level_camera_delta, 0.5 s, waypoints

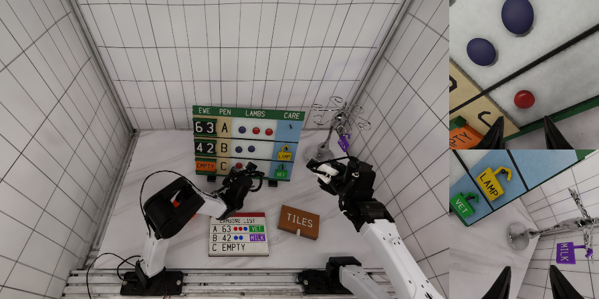R 357 642 460, 0 44 90, 50 -78 37, 43. L 53 783 539, 10 32 94, 84 47 -25, 43. Camera 885, 0 76 65, 100 1 0

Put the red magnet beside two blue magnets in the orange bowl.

R499501500500499500501 L505507529501498500501
